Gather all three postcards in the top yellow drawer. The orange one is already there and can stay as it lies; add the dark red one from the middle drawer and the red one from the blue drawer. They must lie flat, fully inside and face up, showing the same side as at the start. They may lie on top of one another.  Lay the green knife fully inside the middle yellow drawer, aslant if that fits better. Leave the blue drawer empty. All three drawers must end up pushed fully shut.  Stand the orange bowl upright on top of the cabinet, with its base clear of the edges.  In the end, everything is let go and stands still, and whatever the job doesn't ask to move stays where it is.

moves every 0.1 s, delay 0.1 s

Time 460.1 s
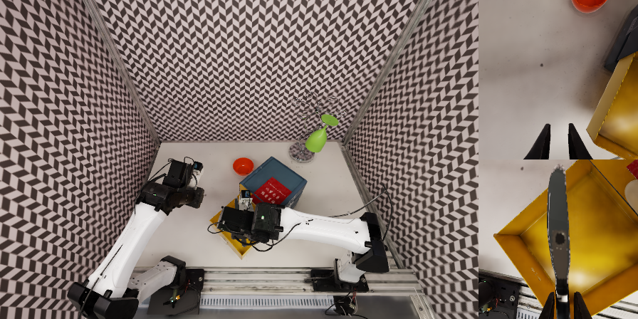C551 R496673311479590539598518511014 L456665338516586548595500468016

R489499511506504503490
R490499510506503503490
R492499507504503503490
R495498504503501502490
R498499501
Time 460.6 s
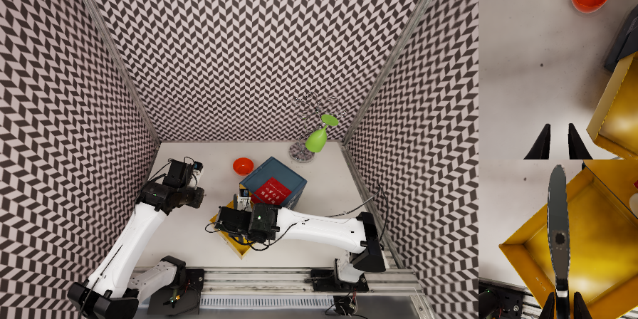C551 R494673313479587544598520508014 L456665338516586548595500468016

hold
hold
R501501499
R502501499
R502501499
R502502499
R502501499
R501501499
R501501499
R501501499
R501501499
R501501499
R501501499
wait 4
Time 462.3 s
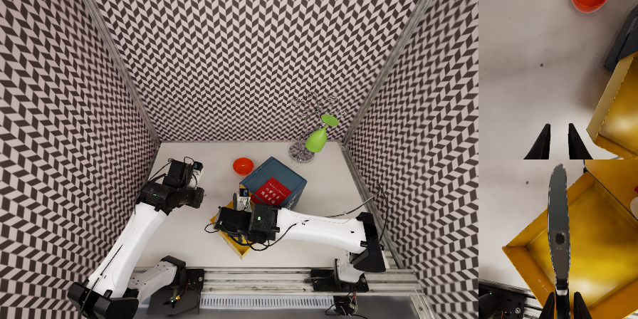C551 R494672314478586545598520508014 L456665338516586548595500468016

R503511503498504494490
R507522507496509488490
R507532509496511484490
R509536510496511483490
R511535510498509485490
R509532511500507487490
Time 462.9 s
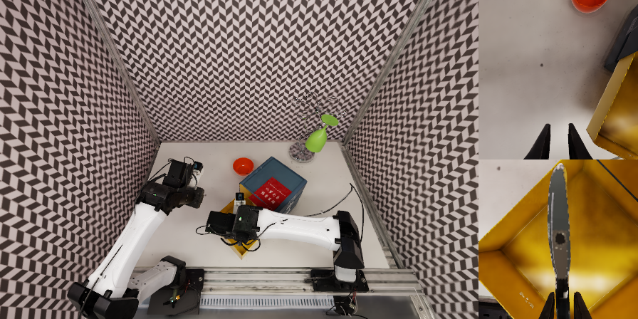C551 R495685315498591541600501500014 L456665338516586548595500468016

R506519509501505492490
R507517511502504495490
R507514514503504497490
R508514514503504497490
R508515514503504498490
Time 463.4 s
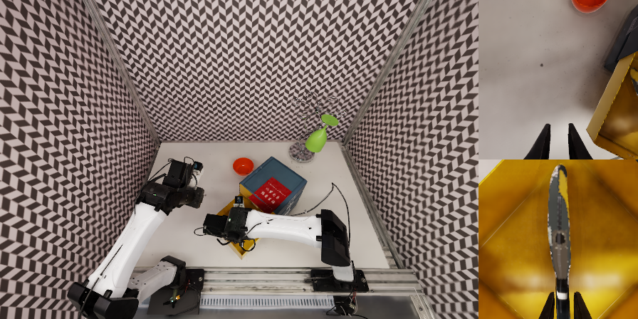C551 R496692316506592540600494498014 L456665338516586548595500468016

R507515512502503498490
R507515511502503498490
R506511511502502499490
R505511509502502499490
R504512508
